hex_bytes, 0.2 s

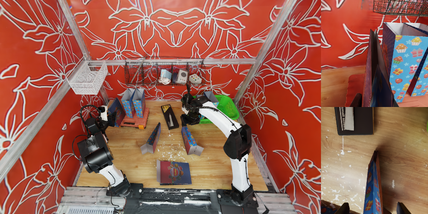R 156 726 505, -12 98 15, 97 8 23, 57. L -337 690 583, 28 9 96, 96 -5 -28, 27. Camera 881, -2 74 67, 100 2 0

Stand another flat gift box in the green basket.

80080080080080080063F8057FE910800800800BF8
